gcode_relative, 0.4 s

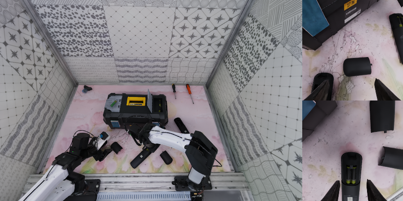R 199 -85 79, 18 -16 -97, -71 -70 -1, 41. L 193 180 89, 47 -52 -71, -74 -67 0, 69. Camera -86 -51 896, 60 -4 -80, -3 -100 2

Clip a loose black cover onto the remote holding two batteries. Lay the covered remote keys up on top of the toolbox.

T1 G91 G1 X-21.5 Y-9.2 Z1.3 A-1.2 B-5.5 C9.4 S69.9
T2 G91 G1 X-20.3 Y-39.5 Z-5.2 A-1.7 B-1.6 C0.2 S69.8
